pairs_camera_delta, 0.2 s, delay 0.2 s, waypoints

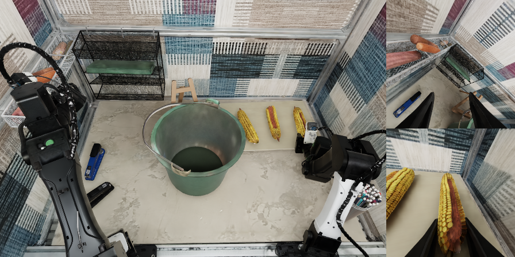R 505 33 1060, 17 -55 82, 98 0 -21, 48. L -348 -93 639, -25 -56 79, 75 -63 -21, 60. Camera 885, 1 -62 -79

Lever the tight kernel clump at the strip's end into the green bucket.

R: position x=+1 y=-21 z=-26 rotation rx=-0.2 ry=-0.1 rz=+0.2 grip=-44 | L: position x=+0 y=+0 z=+0 rotation rx=-0.3 ry=-0.5 rz=-0.2 grip=+1
